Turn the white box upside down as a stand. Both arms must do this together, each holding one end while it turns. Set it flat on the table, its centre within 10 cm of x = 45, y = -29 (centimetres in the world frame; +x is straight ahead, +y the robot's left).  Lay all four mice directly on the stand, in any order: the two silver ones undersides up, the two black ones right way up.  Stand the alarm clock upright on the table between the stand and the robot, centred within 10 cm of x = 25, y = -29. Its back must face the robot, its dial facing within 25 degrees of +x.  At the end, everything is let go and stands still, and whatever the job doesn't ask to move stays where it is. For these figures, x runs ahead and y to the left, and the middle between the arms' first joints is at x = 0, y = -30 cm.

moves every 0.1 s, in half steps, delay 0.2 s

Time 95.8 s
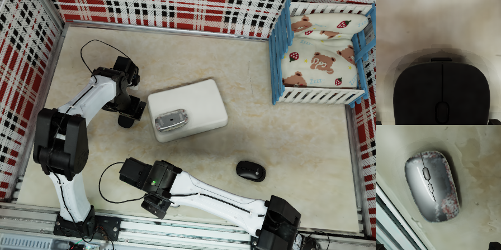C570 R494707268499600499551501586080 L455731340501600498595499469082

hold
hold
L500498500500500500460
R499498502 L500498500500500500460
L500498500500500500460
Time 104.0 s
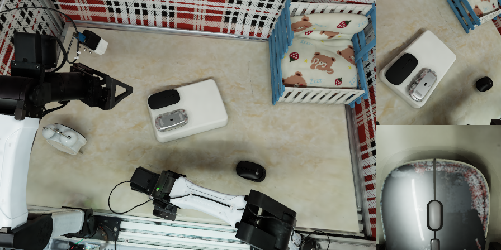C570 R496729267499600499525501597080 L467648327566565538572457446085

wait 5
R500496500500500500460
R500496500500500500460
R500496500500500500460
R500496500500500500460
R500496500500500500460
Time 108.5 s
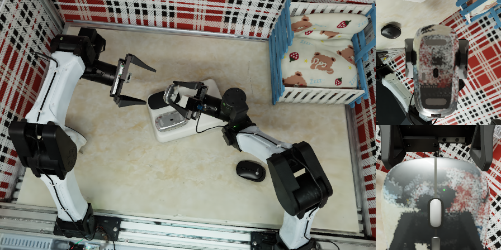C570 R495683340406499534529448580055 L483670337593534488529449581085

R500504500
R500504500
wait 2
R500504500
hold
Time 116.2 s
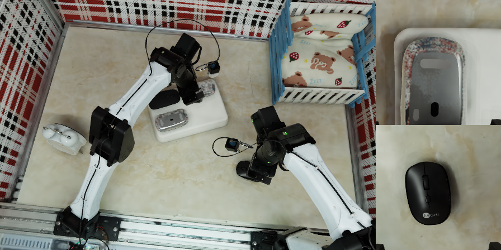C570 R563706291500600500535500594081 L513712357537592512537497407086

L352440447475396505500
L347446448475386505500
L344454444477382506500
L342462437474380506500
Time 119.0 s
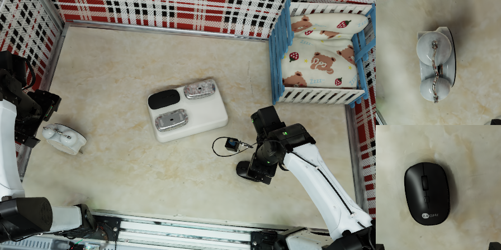C570 R563706291500600500535500594081 L412679311493600506536497593086

hold
R493524507506492502500
R484546516514484505500
R484576509511484505500
R484588506511484505500
R488584504508488503500
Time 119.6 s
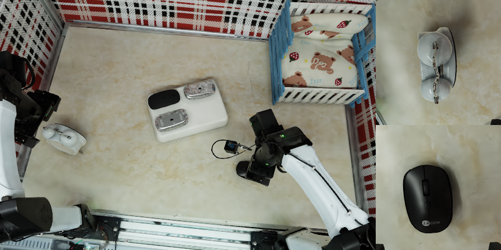C570 R563714290500600500532500595081 L412679311493600506536497593086

R490578500503490502500
R492556504502492501500
R496540502500494500500
R494520505
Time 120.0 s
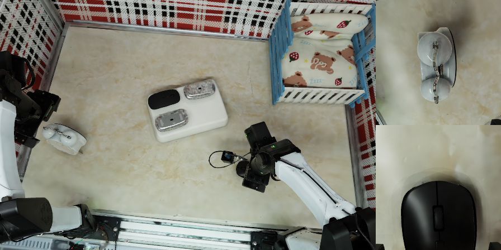C570 R563726287500600499529500596081 L412679311493600506536497593086

R494510505
R496506502
R497506501
R498506499
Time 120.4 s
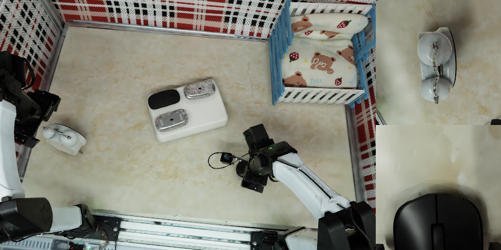C570 R563728288500600501529499596081 L412679311493600506536497593086

R497506498
R497506498
R498504499
hold
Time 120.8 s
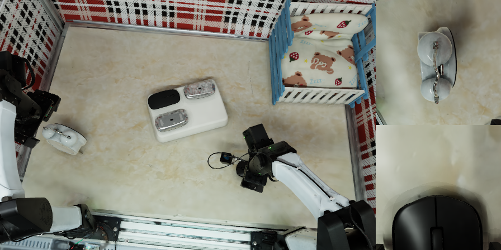C570 R562729288500600500527500596081 L412679311493600506536497593086

hold
hold
hold
R501500498499502502460 L502500501
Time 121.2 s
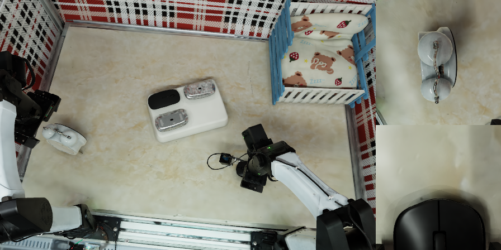C570 R562729288500600500526500596081 L412679311493600506536497593086

R501500498500502500460 L502498501
R501500498498502499460 L500498500
R501500498497500501460 L499498502
R505494489494502498460
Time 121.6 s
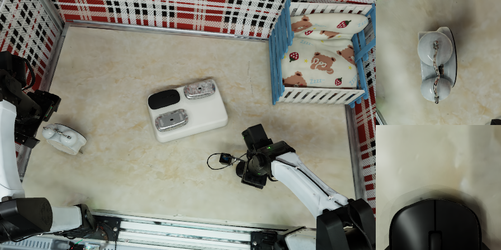C570 R562729288500600500526500596057 L412679311493600506536497593086

R506490480489500498460
R504466481489498498490
R504442483488494496490
R480424525496484499490
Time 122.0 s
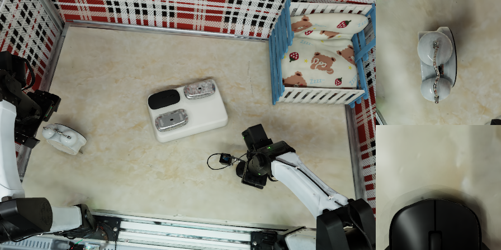C570 R563729286501600498526502596057 L412679311493600506536497593086

R460414565505474503490
R437428595503462502490
R425450602497454501490
R420466605494452498490
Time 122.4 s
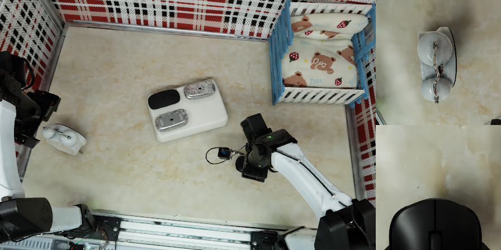C570 R558717296500600499517501598057 L412679311493600507535496593086

R421468604492452497490
R427466595494456498490
R433466587494458498490
R444470571492462497490
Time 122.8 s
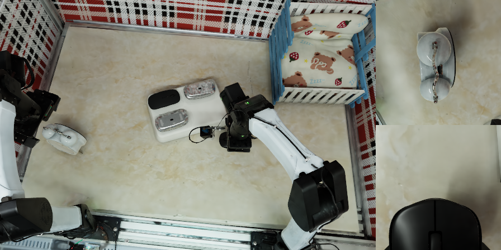C570 R543713319501600499492501600057 L412679311493600507535496593086

R451474561492466497490
R453484558497472501490
R453490558503476502490
R463512543505484503490
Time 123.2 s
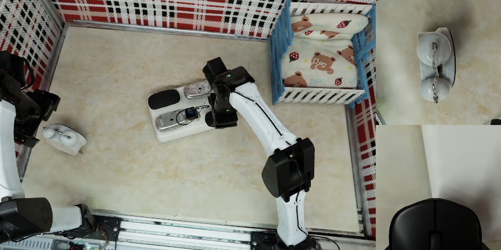C570 R534711333500600500479500598057 L412679311493600507536496593086

R471530528505488503490
R488540504497492501490
R493544495496494499490
R494538491496496499521
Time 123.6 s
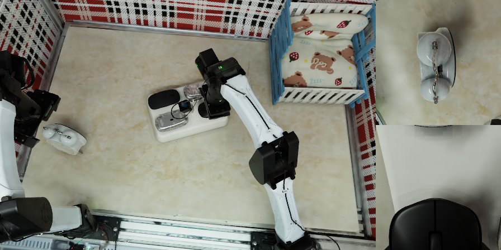C570 R530715339500600502473498596057 L412679311493600506536496593086

R496528492496498499521
R492510497499498502519
R490502500
R492500497
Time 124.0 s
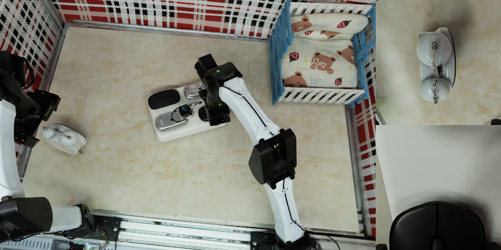C570 R531719338501600500472500596076 L412679311493600506536496593086

R495500494
R499490484494498498500
R503478478491498496500
R499450487497498501500
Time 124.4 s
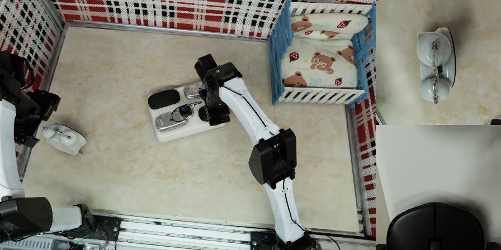C570 R531720338501600500472501596076 L412679311493600506536496593086

R493428500505500503500
R503420507513504509500
R514416507519506511500
R557424481516514509500
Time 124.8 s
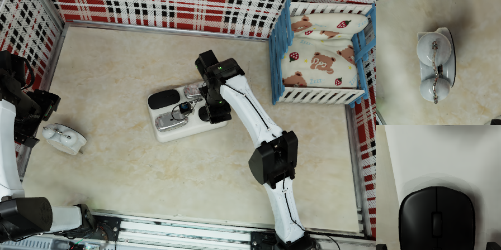C570 R530711339499600503472497596076 L412679311493600506536496593086

R585414464519520511500
R621406452522528510500
R634406454525532510500
R631416451523532509500
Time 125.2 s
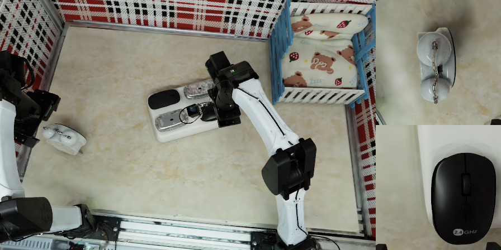C570 R543704330499600504479496598076 L412679311493600506536496593086

R624428450522532508500
R598446460518526505500
R572456469517520504500
R535468488512510504500
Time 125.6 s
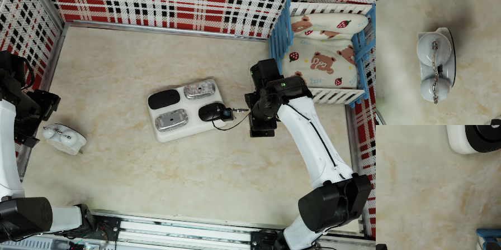C570 R564694320498599512497488599076 L412679311493600506536496593086

R514480497508504503500
R505484503508502503500
R502484504506500502500
R503484502506500502500
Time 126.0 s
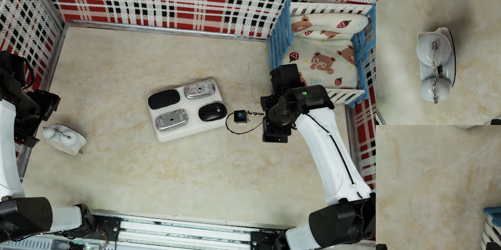C570 R568692318498599514501486599076 L412679311493600506536496593086

R503484502506500502500
R503484502506502502500
R501486503506502502500
R499488502
R499494502
hold
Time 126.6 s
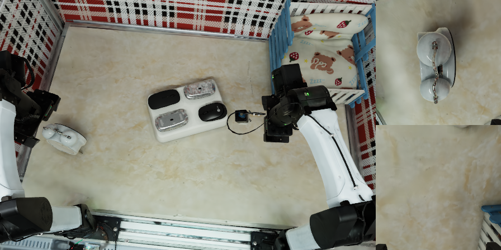C570 R569690318498599517501483599076 L412679311493600506536496593086

hold
hold
L500522510491498499500
L498544520483498496500
L495574525480498494500
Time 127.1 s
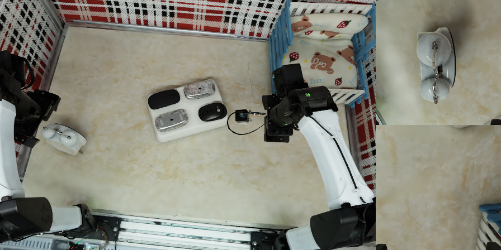C570 R569690318498598517501483598076 L412679311494600506536497593086

L493590527482498495500
L494594515489498498500
L495594504
L497584493497498501500
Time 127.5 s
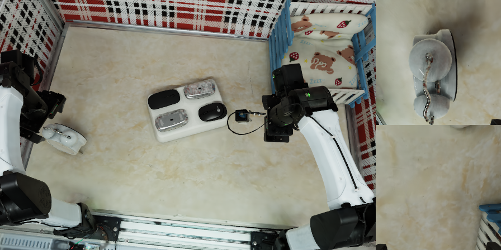C570 R569690318497598517501483598076 L411694314497600493536508593086

L498572489497498501500
L498548492
L498532492500498500500
L499516494
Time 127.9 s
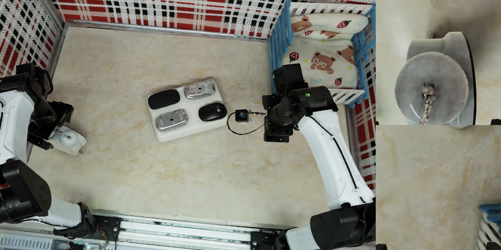C570 R569690318497598517501483598076 L411704311498599489535511593086

L498506496
L501506496
L502504494
L503504492
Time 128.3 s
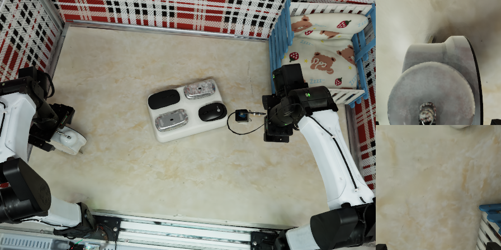C570 R569690318497598517501483598076 L411706312498599489535511593086

L503504492
L502502494
hold
hold
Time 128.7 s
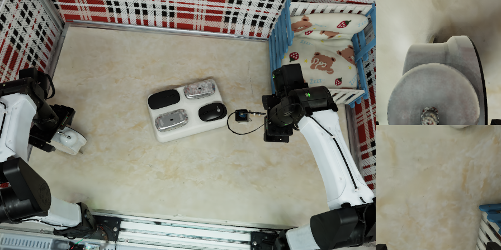C570 R569690318497598517501483598076 L411707311498599488535512593086

hold
hold
hold
hold
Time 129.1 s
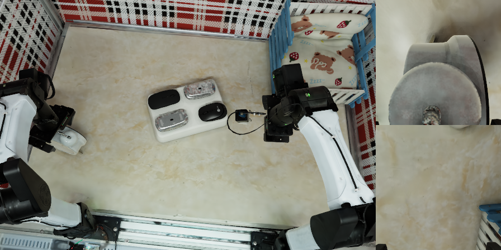C570 R569690318497598517501483598076 L411706311498599489535511593086

hold
hold
L501502498500500500460
L501502498500500500460
L500500500500500500460
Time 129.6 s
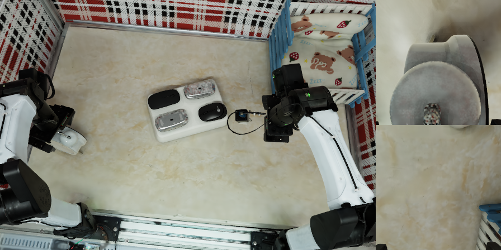C570 R569690318497598517501483598076 L411706311498599489535511593069

L499500497499500502460
L499500497499500502460
L499500497499500502460
hold
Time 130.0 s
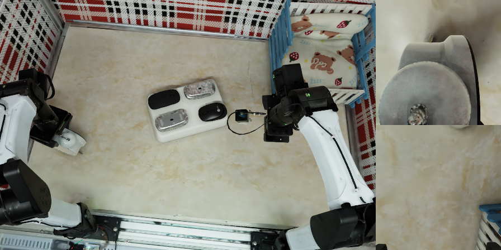C570 R569690318497598517501483598076 L411706311498599490535510593054

hold
L502494489496500499490
L502488482491502499490
L514464480492514497490
L521442483492528497490
L552424492499558497490
L578414500507584497490
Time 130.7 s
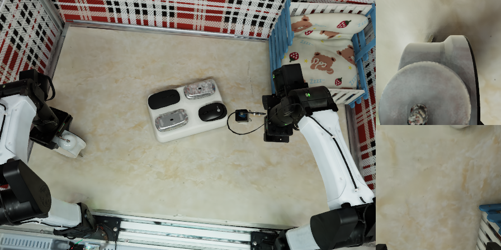C570 R569690318497598517501483598076 L413703308499599485540514590054

L607422493508606496490
L618432487505614496490
L622446485504620498490
L623454487504622498490
